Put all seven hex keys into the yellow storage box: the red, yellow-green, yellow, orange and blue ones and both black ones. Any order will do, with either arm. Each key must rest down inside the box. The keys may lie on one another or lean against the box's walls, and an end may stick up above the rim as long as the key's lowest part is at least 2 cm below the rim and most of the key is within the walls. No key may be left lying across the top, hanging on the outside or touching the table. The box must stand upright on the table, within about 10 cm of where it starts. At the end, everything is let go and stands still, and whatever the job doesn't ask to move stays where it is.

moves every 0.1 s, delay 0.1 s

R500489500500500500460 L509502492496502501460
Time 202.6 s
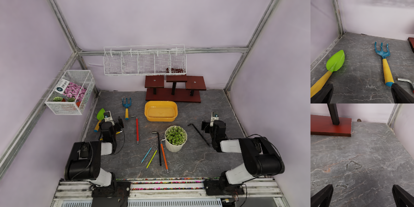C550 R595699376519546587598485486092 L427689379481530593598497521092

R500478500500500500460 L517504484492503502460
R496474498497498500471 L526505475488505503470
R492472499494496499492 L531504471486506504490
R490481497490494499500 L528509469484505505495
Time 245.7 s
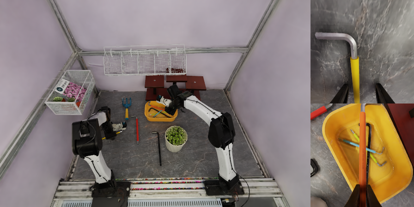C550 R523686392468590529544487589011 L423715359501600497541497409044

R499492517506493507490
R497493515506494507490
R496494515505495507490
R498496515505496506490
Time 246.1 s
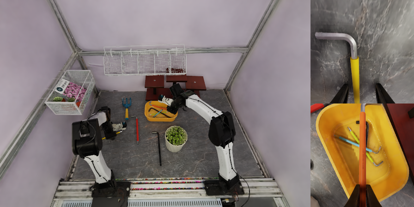C550 R524687394466590529540486590011 L423715359501600497541497409044

R499498514504496506490
R499497514505496506490
R497494513505497507490
R496493511504497506490
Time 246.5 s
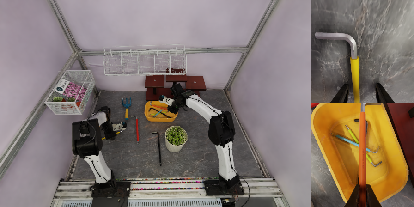C550 R526688396466589529539485591011 L423715359501600497541497409044

R495494509504498506490
R495494508503498506490
R495493508503498506490
R495493508503498506490
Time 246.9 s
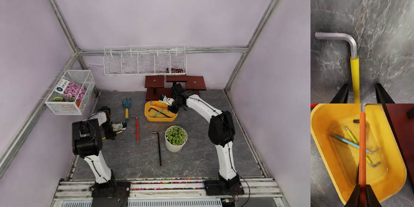C550 R525688396465589529538485591011 L423715359501600497541497409044

R496494507503498505490
R497496505502499504490
R498497503
hold
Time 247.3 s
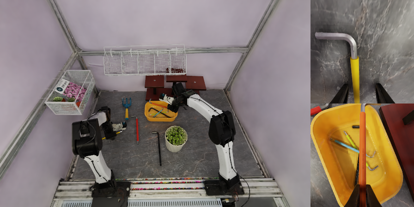C550 R524687398461586531538485591011 L423715359501600497541497409044

hold
hold
hold
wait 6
R502510498500501500490 L500500501500500500460
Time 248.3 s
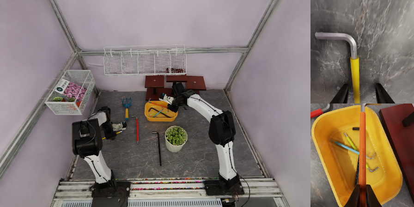C550 R524687398460586531538485591011 L423715359501600497541497409044

R503518498501502501490 L500500501500500500460
R503530498 L500501501500500500477
R501530502503502502490 L499500504501500500492
R498521508505502503490 L499500504501500500492
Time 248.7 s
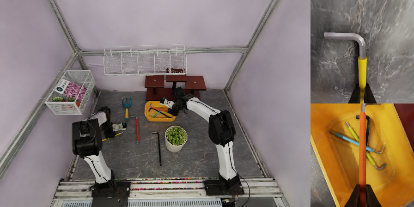C550 R526698395462588527538488592011 L423715358501600496541496409008

R496518510506502503490 L499500504501500500492
R496516510505502503490 L499499504
R497519508504501502490 L499497504
R497513506502501502514 L499496504
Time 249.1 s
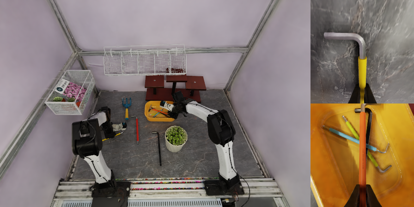C550 R525705396460587531538485591011 L423715358501600496541496409008

R498506505502501501514 L499495503
R499489502501501501513 L499492504
R500476498 L499489505
R500476497 L499489507503500500492
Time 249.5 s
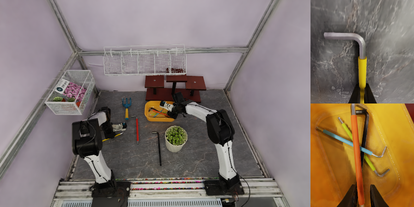C550 R525704398459585533539484591024 L423715357502600493541493409008

R500462498 L498486509504500500492
R500452497 L498483511505500501492
R501441497 L498480513506500501492
R501446496 L497481514507500501492
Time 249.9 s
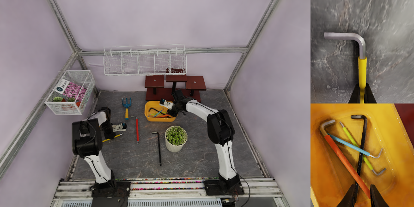C550 R524697399460586532539484591024 L423714355502600490541490409008

R497446492500502500500 L497477514507500501492
R493448489498503499500 L497472514507500501492
R490448489498504499500 L497469515508500501492
R478461483497508498516 L499466518509501501492
